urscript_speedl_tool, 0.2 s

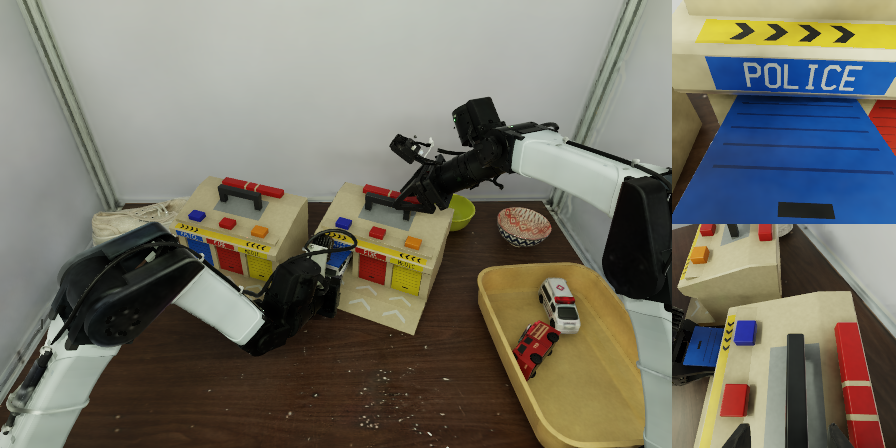R 130 474 672, -72 64 29, 39 2 92, 41. L -12 628 609, 37 36 86, 92 -2 -39, 39. Camera 669, 0 63 78, 100 0 0

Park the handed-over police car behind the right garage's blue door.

speedl(in_tool([0.001, -0.001, 0.018, 0.00, 0.00, 0.00]), a=5) # right
rq_move(140) # right
speedl(in_tool([0.004, 0.000, 0.015, -0.01, 0.02, -0.01]), a=5) # left
rq_move(255) # left
